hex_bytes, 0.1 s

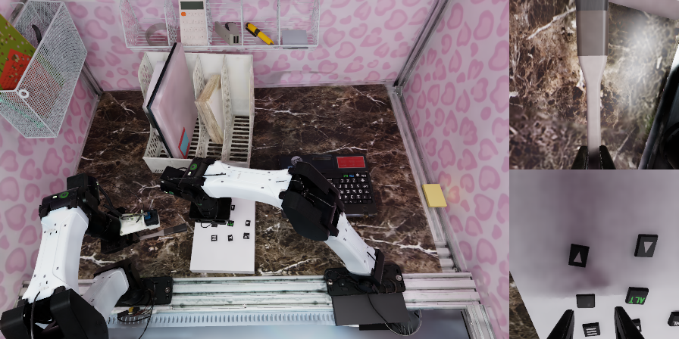R -127 805 303, 2 100 0, 100 -2 -7, 33. L -332 784 244, 26 96 5, 24 -1 -97, 10. Camera 875, -2 87 50, 100 2 0

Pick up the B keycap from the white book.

7F97EA81F800800800A23800800800800800800FFF
